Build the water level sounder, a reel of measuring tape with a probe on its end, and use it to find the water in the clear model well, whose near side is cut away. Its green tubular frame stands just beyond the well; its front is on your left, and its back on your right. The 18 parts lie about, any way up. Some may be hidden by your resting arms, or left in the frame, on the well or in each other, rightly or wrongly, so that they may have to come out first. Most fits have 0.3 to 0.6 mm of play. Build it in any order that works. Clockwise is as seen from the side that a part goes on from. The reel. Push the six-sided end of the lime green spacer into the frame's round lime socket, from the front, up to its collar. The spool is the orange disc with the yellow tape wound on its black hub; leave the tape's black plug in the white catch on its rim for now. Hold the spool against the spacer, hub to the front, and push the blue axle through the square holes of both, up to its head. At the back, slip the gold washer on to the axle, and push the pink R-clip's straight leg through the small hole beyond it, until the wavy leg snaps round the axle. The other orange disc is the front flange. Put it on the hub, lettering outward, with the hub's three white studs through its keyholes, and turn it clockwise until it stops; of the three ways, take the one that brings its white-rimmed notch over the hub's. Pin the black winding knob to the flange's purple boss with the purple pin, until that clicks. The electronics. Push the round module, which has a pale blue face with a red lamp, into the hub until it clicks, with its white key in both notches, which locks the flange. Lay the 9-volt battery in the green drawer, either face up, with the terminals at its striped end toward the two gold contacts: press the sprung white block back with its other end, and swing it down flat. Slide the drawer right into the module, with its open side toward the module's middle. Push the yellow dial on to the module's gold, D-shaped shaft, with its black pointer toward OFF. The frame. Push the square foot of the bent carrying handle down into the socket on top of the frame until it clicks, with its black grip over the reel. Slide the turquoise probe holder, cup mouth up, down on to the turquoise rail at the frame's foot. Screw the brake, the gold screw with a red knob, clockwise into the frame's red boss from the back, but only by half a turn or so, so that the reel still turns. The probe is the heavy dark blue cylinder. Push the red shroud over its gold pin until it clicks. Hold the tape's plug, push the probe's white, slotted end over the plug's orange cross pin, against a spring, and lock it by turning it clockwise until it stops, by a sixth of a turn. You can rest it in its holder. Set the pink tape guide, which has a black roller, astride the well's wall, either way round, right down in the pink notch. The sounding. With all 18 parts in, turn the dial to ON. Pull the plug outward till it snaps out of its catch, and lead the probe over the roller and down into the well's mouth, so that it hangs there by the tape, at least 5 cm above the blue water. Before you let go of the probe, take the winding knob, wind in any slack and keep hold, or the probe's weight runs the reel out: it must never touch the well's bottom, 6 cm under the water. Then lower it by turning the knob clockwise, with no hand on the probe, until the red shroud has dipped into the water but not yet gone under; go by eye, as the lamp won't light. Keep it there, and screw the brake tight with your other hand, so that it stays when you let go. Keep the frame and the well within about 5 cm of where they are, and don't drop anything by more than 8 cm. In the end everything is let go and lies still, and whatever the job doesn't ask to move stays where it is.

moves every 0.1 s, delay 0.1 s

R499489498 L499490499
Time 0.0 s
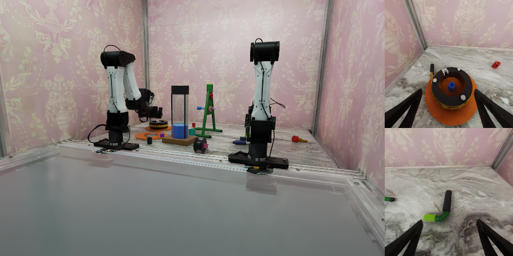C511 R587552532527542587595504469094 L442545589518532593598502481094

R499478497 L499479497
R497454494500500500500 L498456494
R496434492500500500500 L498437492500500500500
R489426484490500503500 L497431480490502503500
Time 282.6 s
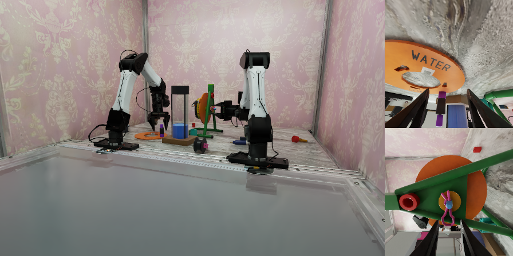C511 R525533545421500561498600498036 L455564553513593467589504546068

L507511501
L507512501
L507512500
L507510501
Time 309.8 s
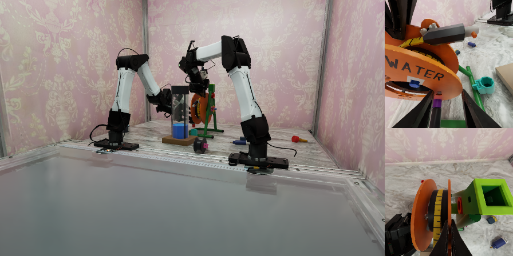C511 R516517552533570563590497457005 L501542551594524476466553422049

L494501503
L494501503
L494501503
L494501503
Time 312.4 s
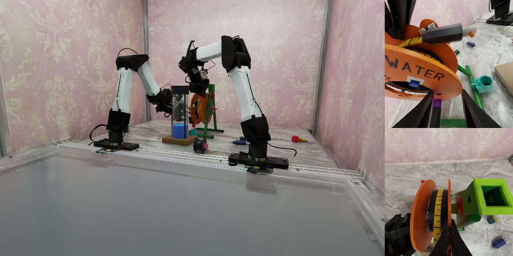C511 R516517552533570564590497456005 L501542551594524475466553423049

hold
hold
L498501501
hold
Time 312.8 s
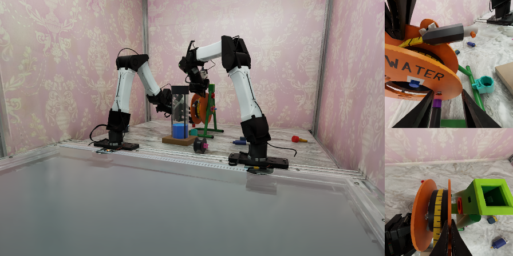C511 R516517552533570564590497456005 L501542551594524476466553423049

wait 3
L498501501498499500490
L498500502
L499500501498500500490
L501499498
L502500497
L501499498
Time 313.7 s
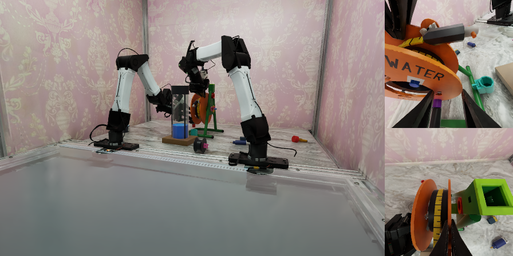C511 R516517552533570564590497456005 L501542551594524476466553422049

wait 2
L501499499
L502499498
L502499498
L502499499
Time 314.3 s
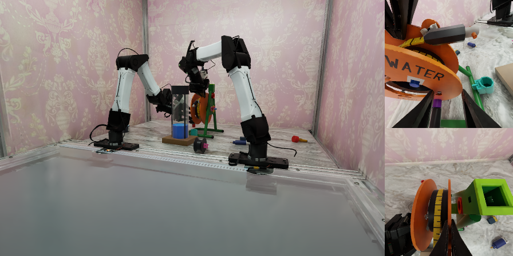C511 R516517552533570564590497456005 L501541551594524476466552422049

L502499499
L502500499499501500490
L502500499
L502500499
L502501498
L502501498
L501501498
L501501498500501499490
L501501498
L501501498501501499490
L502500498
L502500499
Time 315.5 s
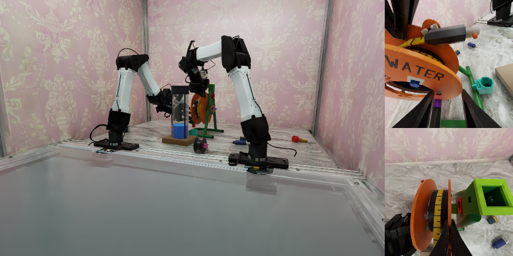C511 R516517552533570564590497456005 L501541551594524476466552421049

hold
L502501500
L502501500
L502501500
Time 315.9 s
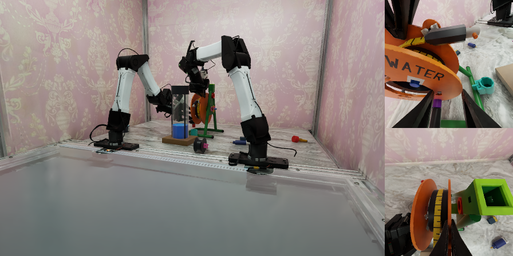C511 R516517552533570564590497456005 L501541551594524476467552421049

L502502499
L501502499
L501501498
L500501497499501501490
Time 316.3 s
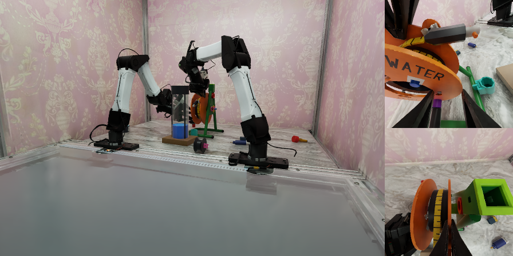C511 R516517552533570564590497456005 L501542551594523476467552422049

L500500497
L500499496
L500499496
L500498496498501501490
L500499497499501501490
L500500498
L500500498
L500500498
L500500498
L500500498
L500500498
L500500498
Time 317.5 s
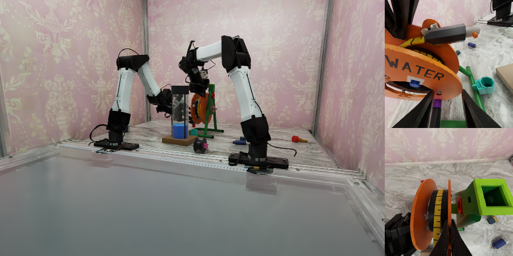C511 R516517552533570564590497456005 L501542551594523475467552422049

L500500498
L500500498
L500500498
L500500498
L500500498
L500500498
L500500498
L501499498500501500490
L501498498
L501498499
L501498499
L501499499
hold
L501500499
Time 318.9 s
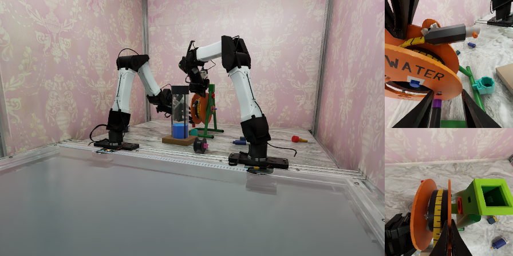C511 R516517552533570564590497456005 L501542551594524475466552422049

L502500499
L501501498
L501501498
L501501497
L501501497
L501501497501501500490
L501500497
L501500498
L501500499502501500490
L502500500
L502500501
L502500501
L502501501
L502502500
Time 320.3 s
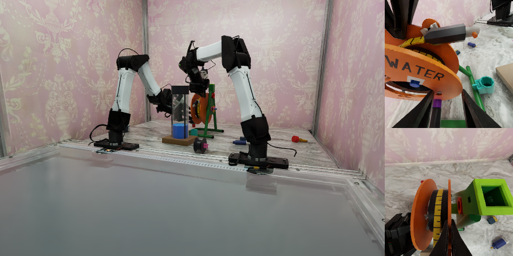C511 R516517552533570564590497456005 L501542551594524475466552422049

L502502500
L501502498500500500490
L501502497
L500501496499501500490
L500500495
L500498495
L500497496
L500498497
L501499498500500500490
L501499498
L501499498
L501499498
L501499498
L501499498
hold
L501500498
hold
L501499498
L501499498
L501499498
L501500498
hold
L501498497499501500490
L501497497
L501497497
L502497498
L502498498498501500490
L502498498
L502499498
L502500498
L502500497
L501501496
L501500495499502500490
L501499495
L501499495500501499490
L501498495
L501498496
L501497497
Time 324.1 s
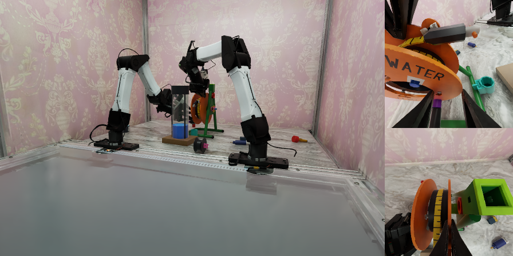C511 R516517552533570564590497456005 L501542551594524475466552422049

L502498498
L502498500501501499490
L503499500
L503500500
L503501499
L502502498500502499490
L502502497499502500490
L501502495
L500500495
L500499494498502500490
L500498494497502501490
L500497494497502501490
L500498495498502500490
L501499497499501500490
L501499497
